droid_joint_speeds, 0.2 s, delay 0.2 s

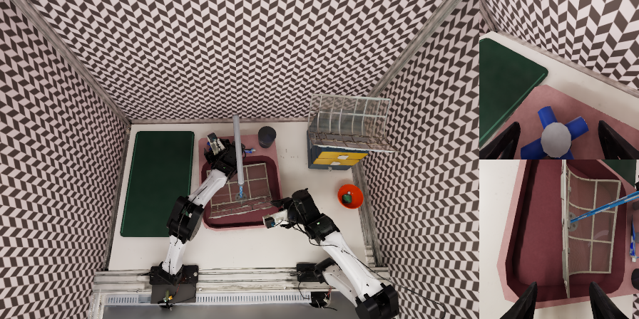R joints 27 67 47 -34 -22 -76, 242 -110 153, 31 58 -75, 86 18 49, 50. L joints -31 130 99 -17 -52 -43, 541 145 110, 74 48 -47, 55 -84 1, 78. Camera 89 27 1150, 35 0 -94, -1 -100 0

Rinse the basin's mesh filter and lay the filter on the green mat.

[0.00, 0.00, 0.00, 0.00, 0.00, 0.00, 0.45, 0.00, -0.14, 0.01, -0.03, 0.01, -0.01, 0.16]
